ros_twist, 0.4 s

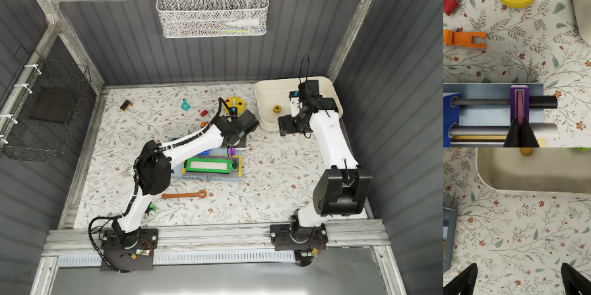R 338 -305 185, 36 3 -93, 11 -99 1, 90. L 351 -83 104, 50 -5 -87, -9 -100 0, 3. Camera -182 -48 959, 50 1 -86, -3 -100 -3

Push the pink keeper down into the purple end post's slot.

right_twist: {linear: {x: 0.000, y: 0.000, z: 0.000}, angular: {x: 0.00, y: 0.00, z: 0.00}}
right_gripper: {position: 0.090}
left_twist: {linear: {x: 0.000, y: -0.004, z: 0.015}, angular: {x: -0.02, y: -0.03, z: 0.00}}
left_gripper: {position: 0.031}
